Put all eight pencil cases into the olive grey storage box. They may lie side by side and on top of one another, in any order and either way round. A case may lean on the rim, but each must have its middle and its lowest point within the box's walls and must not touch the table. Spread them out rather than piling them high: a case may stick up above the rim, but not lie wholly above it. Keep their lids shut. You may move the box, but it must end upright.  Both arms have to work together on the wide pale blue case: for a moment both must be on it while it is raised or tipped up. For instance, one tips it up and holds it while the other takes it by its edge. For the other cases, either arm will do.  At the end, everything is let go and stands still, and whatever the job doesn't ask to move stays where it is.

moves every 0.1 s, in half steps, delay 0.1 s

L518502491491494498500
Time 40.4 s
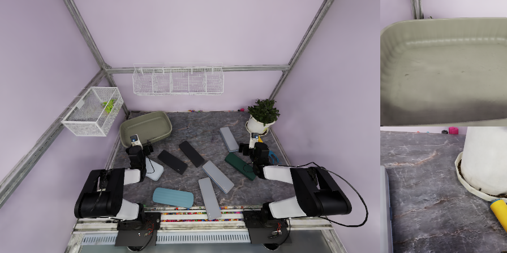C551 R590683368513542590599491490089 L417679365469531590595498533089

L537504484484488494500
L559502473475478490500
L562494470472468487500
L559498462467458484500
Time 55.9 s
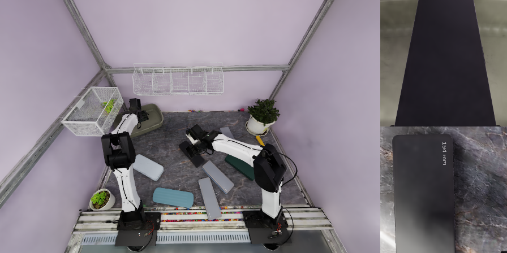C551 R504685356477591533580498560089 L404676414468572561589501545068

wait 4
R489522497498498499500 L504522501
R476544494498494499500 L506544500498500499490
R467566492498494499500 L508566500
R462588489495492497500 L511586495491500498490
R475594492495494495500 L512586491491500498490
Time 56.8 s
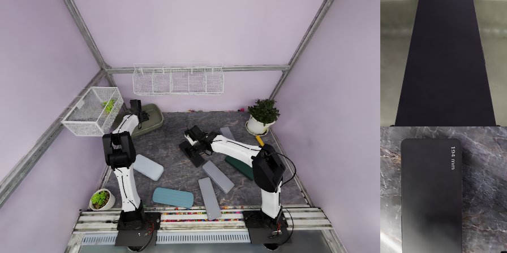C551 R500688355475591533578499563089 L404681415468572562589500545068

R487586497495498495500 L510574491494500500490
R494568501 L506554492
R493556506 L505542497
R493552504 L505536497
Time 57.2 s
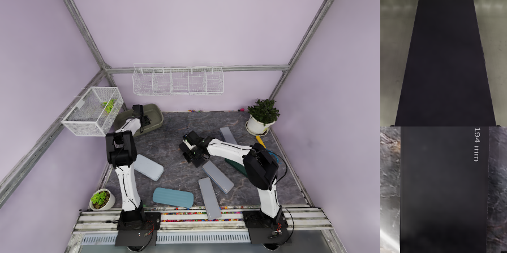C551 R499697354475591532577499564089 L404689414468574560589501545068

R497552503 L507540494
R498548500497500497460 L507538494498500499514
R500542500497500497460 L507538494497500497512
R500536498497500497460 L507536494497500497511
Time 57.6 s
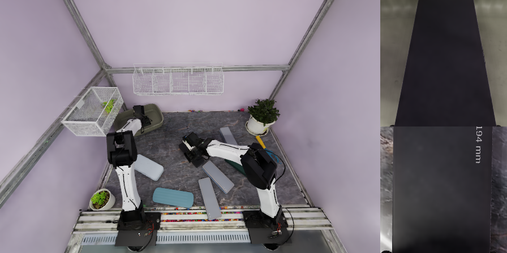C551 R499698355475591532577499564068 L404689416468572561589501545079

R500536498497500497460 L507536488495500497500
R500536498497500497460 L506532484493500498500
R500536500497500497460 L508532482493500496500
R500514498 L507488480493500496500
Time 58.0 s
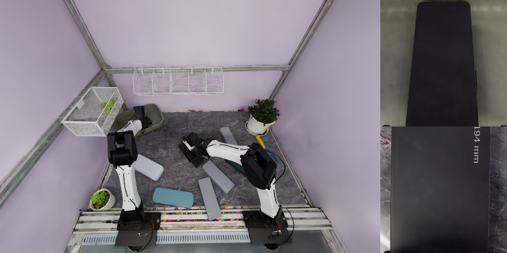C551 R498698355474591532577499564068 L404692415468572561589501545079

R500492498 L506438484
R504454501495506497490 L515402486498502500500
R507416502495512497490 L522366490503502505500
R518396514497518497490 L548370492508504508500
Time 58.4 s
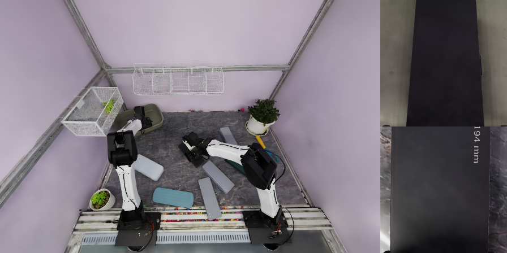C551 R498694355476592531578499563068 L406687413469576558589503545079

R533390523500522498490 L571386494509506512500
R550394527500524498490 L585414493509506512500
R566404533500526498490 L587442492507504513473
R577410544502528500490 L580456490505502513473
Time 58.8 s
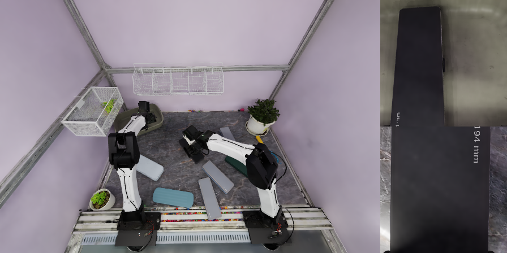C551 R501685357479593531582500558068 L419680414470573562592505539067

R583416549504528501490 L574462490506498515485
R562430534504520501490 L545458491507496513500
R559436537504520501490 L544466503509496512500
R562438542507520502490 L548474517509498512500
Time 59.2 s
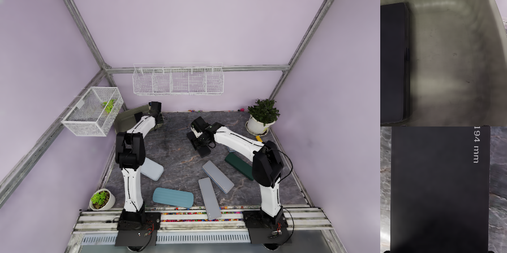C551 R513680365484593532588499547068 L433679414468571563593510535053

R572438550507522502490 L555482529510498514500
R557442539507518502490 L540484529509498510500
R563444544507520502490 L540496529507498511500
R563446546507520502490 L530500530504498509500
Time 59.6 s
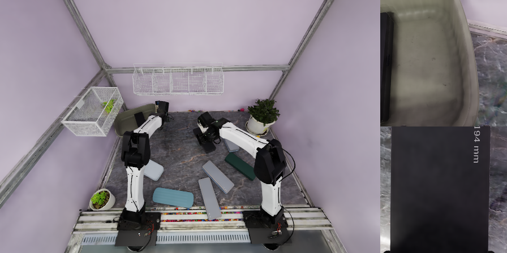C551 R522678372487593533592499539068 L443680418468568566594513533053

R572450550507520502490 L530498538507498511500
R555456538507516502490 L519496526504496509500
R562462540506516500490 L504492509502496508500
R563466544504516501490 L500486500501496506500
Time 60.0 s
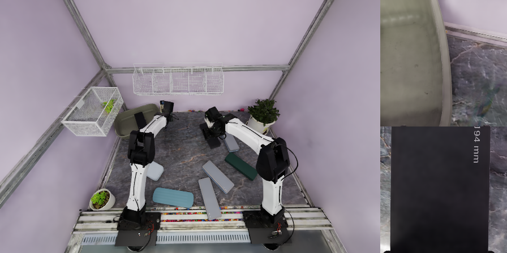C551 R531676377489593535595499531068 L446682422466566567593514533053

R569466551504518501490 L494482500501496504500
R552470541504514501490 L494482500501496504500
R558484541501516498490 L494482500501496504500
R562494540497516497490 L496484501
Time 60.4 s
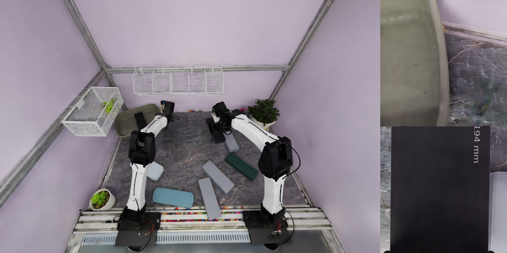C551 R540672384491592539598500522068 L445681422465565567593515534053

R570494548500518498490 L496492499
R554492536500512498490
R563490538500514498490
R557488537500514498490
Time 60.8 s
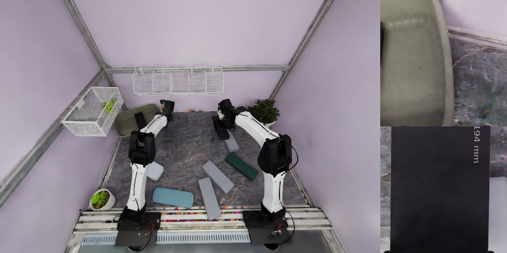C551 R550673392495592539599499513068 L445680422463565567592516535053

R555488540500514498490
R552490532500512498490
R538492519498510499490
R533492516498508499490
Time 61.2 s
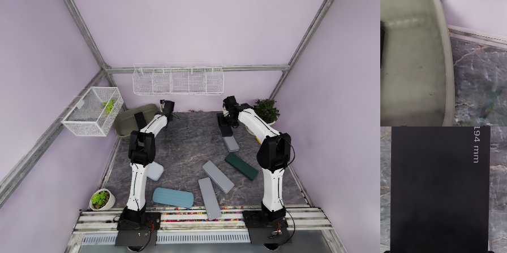C551 R556673396497592539600500508068 L445680422463565567592516535053

R529490515498508499490
R529490515500508498490
R528492512500506498490
R525492510500506498490
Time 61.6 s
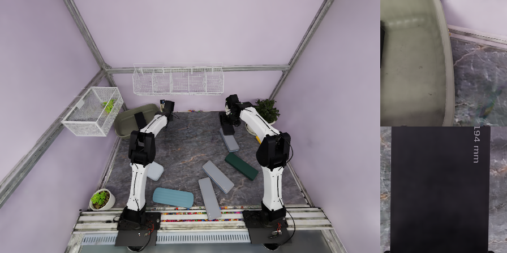C551 R558673398498592539600499506068 L445680422463565567592516535053

R528492513500508498490
R527490516500508498490
R526492514500506498490
R523492509
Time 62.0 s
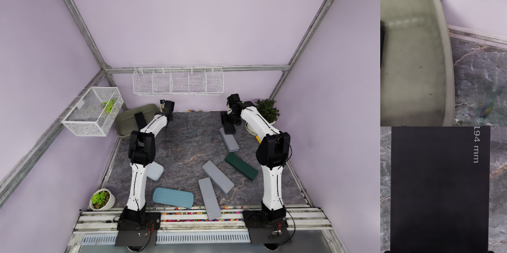C551 R561673401499592539600500504068 L445680422463565567592516535053

R517492502
R513490501
R511490501
R511490501
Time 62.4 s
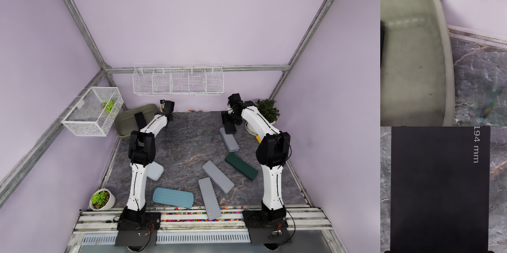C551 R562673401499592539600499503068 L445680422463565567592516535053

R509490502
R509492502
R509496502
R508502500
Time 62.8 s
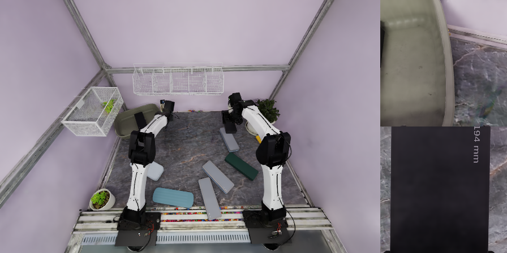C551 R563672401500592539600499502068 L445680422463565567592516535053

R504504499
R502502500
hold
hold
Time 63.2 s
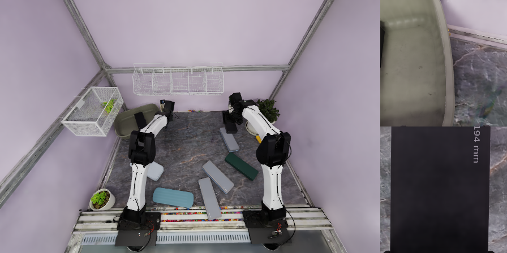C551 R563672401500592539600499502068 L445680423464565567592516535053

hold
L491518523
L482536544
L476544553
L475554539
L471550526
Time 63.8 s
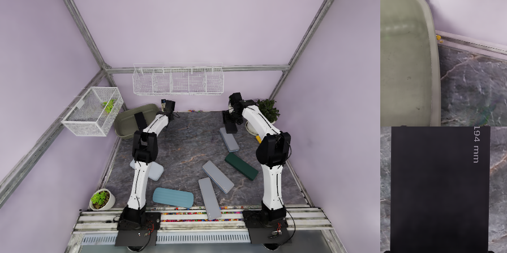C551 R563672401500592539600499502068 L445686430464564568593515535053

L479538514
L485528508
L491522504
L490524502
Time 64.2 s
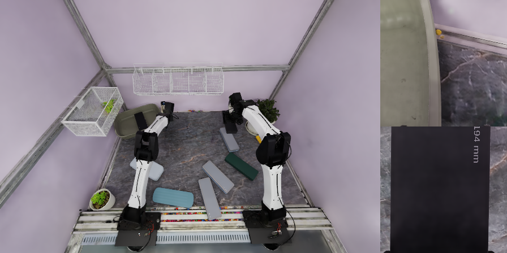C551 R563672401500592539600499502068 L443689431464564568592515535053

L489526499498502500460
L488530495496502501460
L492530494494502501466
L499536488490504501485
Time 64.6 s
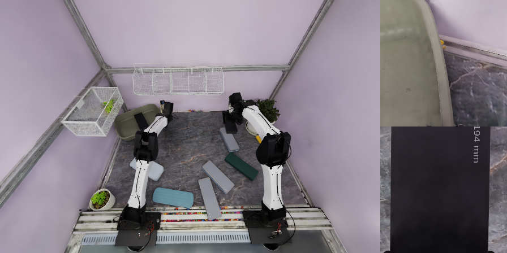C551 R563672401500592539600499502068 L442688433463561570592514536012

L498536484489502499489
L499536486489502499489
L499536486489502499489
L511528477489504499490
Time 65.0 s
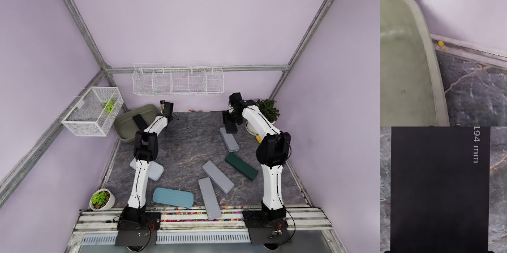C551 R563672401500592539600499502068 L442688433463561570592515536012

L525518469489506499490
L548520455487508499490
L566520442487510499490
L563522447487510499490
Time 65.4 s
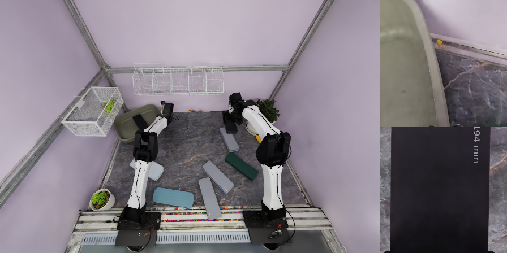C551 R563672401500592539600499502068 L444688430464560571593515534012

L574520442487510499490
L578520441489512499490
L572520441490510501490
L579520437490512501490
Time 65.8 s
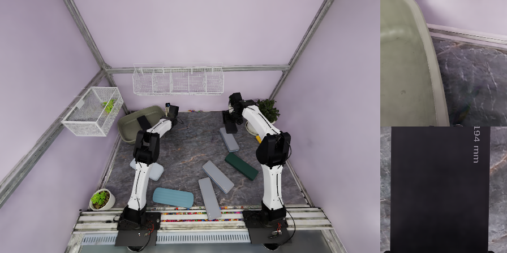C551 R563672401500592539600499502068 L455688424468561573595514529012

L583520436490512501490
L575520438490510501490
L576520435490512501490
L578520433490512501490
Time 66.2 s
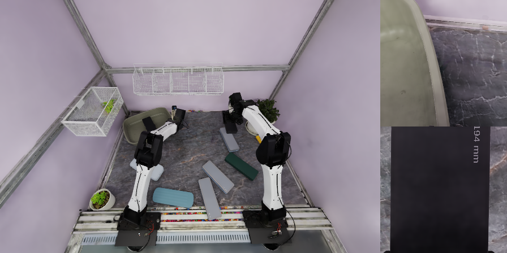C551 R563672401500592539600499502068 L468688417473561575596515523012

L570520435490510501490
L574518434490510501490
L577518431488510501490
L568518435490510501490
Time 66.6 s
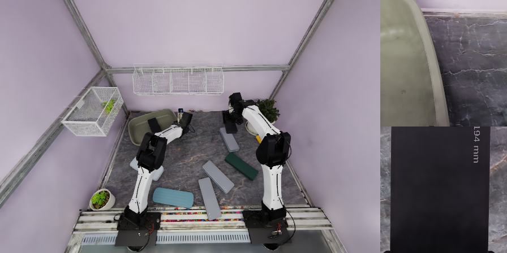C551 R563672401500592539600499502068 L479688411477561576597515518012

L571518430488510501490
L573518428490512501490
L564518434490510501490
L569518431490510501490
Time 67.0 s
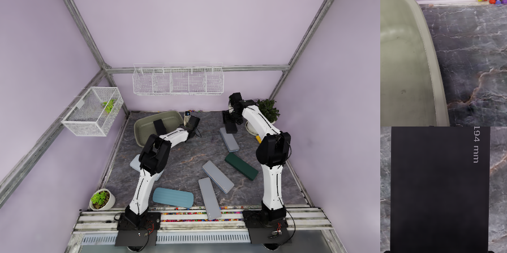C551 R563672401500592539600499502068 L490688404481561577598515512012

L571518430490510501490
L563518432490510501490
L567518429490510501490
L568518427488512501490
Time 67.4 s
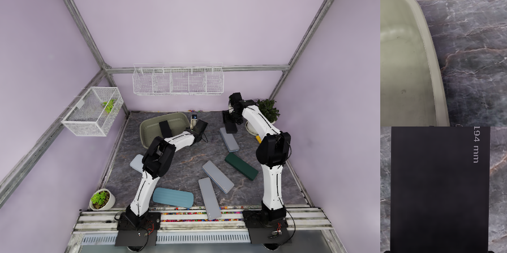C551 R563672401500592539600499502068 L500688398484560578598515508012

L561518433488510501490
L567518429488510501490
L571518428490512502490
L565518432490510502490
